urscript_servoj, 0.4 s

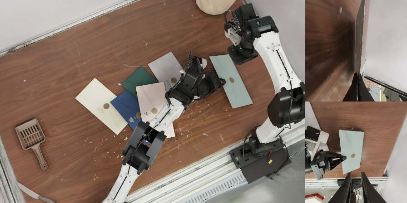R joints -10 94 89 -80 2 -10, 295 -357 166, 1 -1 -100, 0 -100 1, 23. L joints -58 146 109 5 32 -72, 275 -300 51, -7 -89 -44, -4 -44 90, 4. Camera -50 149 1398, 26 -13 -96, -43 -90 0
servoj([-0.1661, 1.6486, 1.5601, -1.3987, 0.0430, -0.1732]) # right
rq_move(191) # right
servoj([-1.0180, 2.5399, 1.9056, 0.0935, 0.5577, -1.2503]) # left
rq_move(244) # left

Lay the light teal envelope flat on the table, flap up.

rq_move(188) # right
servoj([-1.0158, 2.5601, 1.9035, 0.1236, 0.5416, -1.2720]) # left
rq_move(208) # left
